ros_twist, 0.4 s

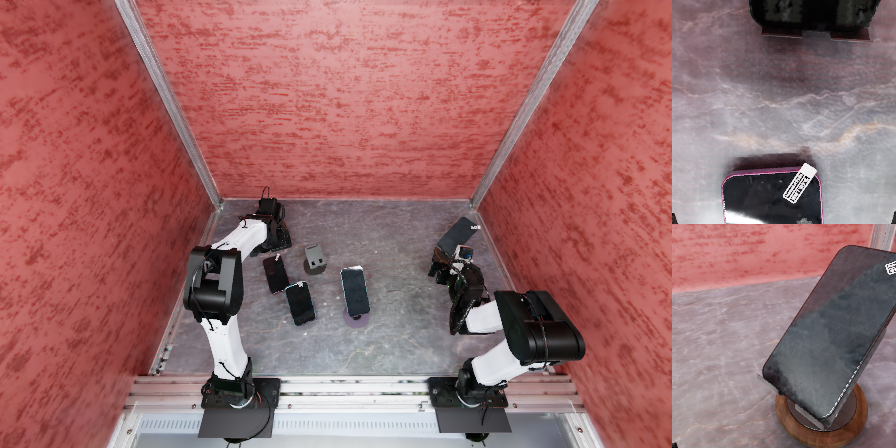R 367 -331 106, 95 -16 -26, -17 -98 -3, 95. L 436 280 80, 35 12 -93, 30 -96 -1, 94. Camera -118 59 877, 64 -1 -77, 0 -100 1

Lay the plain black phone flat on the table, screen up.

right_twist: {linear: {x: 0.000, y: 0.000, z: 0.000}, angular: {x: 0.00, y: 0.00, z: 0.00}}
right_gripper: {position: 0.095}
left_twist: {linear: {x: 0.084, y: 0.009, z: 0.051}, angular: {x: 0.23, y: -0.63, z: -0.10}}
left_gripper: {position: 0.095}
